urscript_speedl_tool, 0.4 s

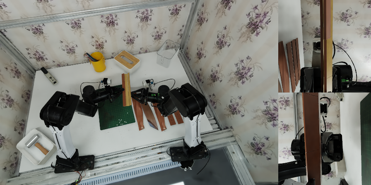R -46 750 424, -98 2 17, 2 100 -3, 25. L -108 740 449, 94 1 35, 1 -100 2, 4. Camera 877, -1 86 51, 100 1 0

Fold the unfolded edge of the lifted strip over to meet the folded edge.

speedl(in_tool([-0.001, 0.001, 0.001, 0.00, 0.00, 0.00]), a=5) # right
rq_move(180) # right
speedl(in_tool([0.000, 0.000, 0.000, 0.00, 0.00, 0.00]), a=5) # left
rq_move(255) # left
